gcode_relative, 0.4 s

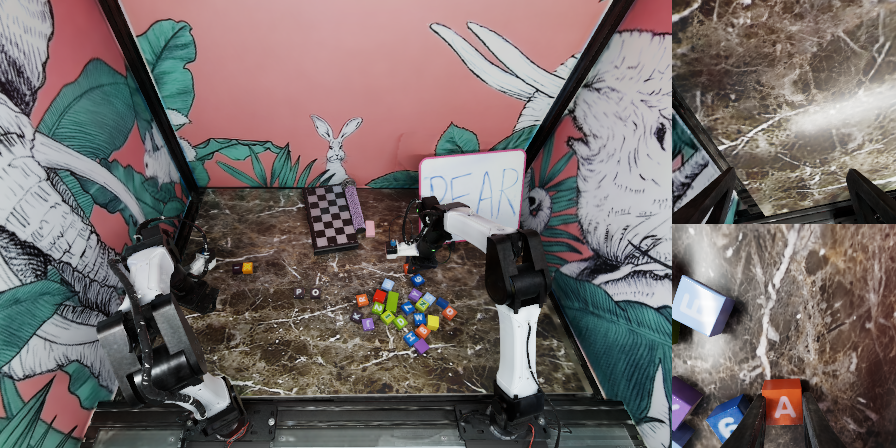R 405 -157 20, -3 29 -96, 100 3 -3, 29. L 248 423 100, 8 -3 -100, -34 -94 0, 92. Camera -123 87 863, 64 -2 -77, -1 -100 2

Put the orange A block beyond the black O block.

T1 G91 G1 X-0.5 Y0.6 Z43.3 A0.0 B0.0 C0.1 S18.2
T2 G91 G1 X0.0 Y0.0 Z0.0 A0.0 B0.0 C0.0 S92.9
